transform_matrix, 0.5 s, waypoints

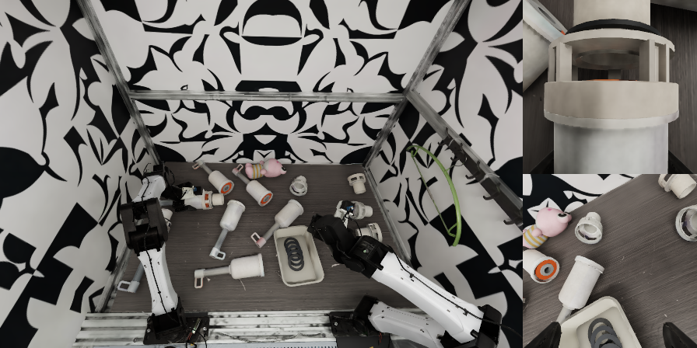R 269 -194 215, 78 -10 -62, -33 -90 -27, 79. L 474 318 56, 21 -55 -81, -97 -2 -24, 71. Camera -91 66 900, 65 -5 -76, -3 -100 4
right matrix: 0.533 -0.330 0.779 0.269 -0.418 -0.903 -0.096 -0.194 0.735 -0.275 -0.620 0.215; gripper: 0.079
left matrix: -0.117 -0.970 0.212 0.474 -0.837 -0.018 -0.546 0.318 0.534 -0.241 -0.810 0.056; gripper: 0.071

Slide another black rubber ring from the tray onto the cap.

right matrix: 0.372 -0.725 0.579 0.282 -0.583 -0.668 -0.463 -0.275 0.723 -0.166 -0.671 0.179; gripper: 0.080
left matrix: -0.106 -0.973 0.206 0.473 -0.857 -0.016 -0.515 0.327 0.504 -0.231 -0.832 0.040; gripper: 0.057
